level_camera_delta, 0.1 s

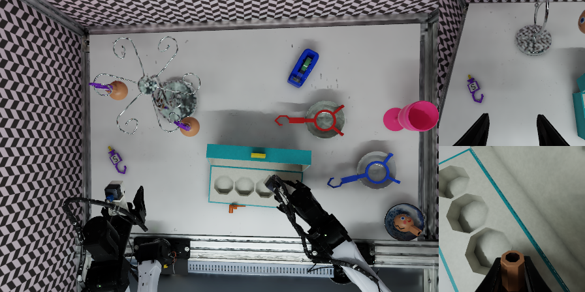R 82 992 -142, -53 76 38, 58 0 81, 22. L -330 850 -145, -1 71 71, 100 0 0, 48. Camera 1071, -10 99 -2, 100 10 0

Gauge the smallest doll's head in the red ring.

R507504494497498496493 L500500500500500500501
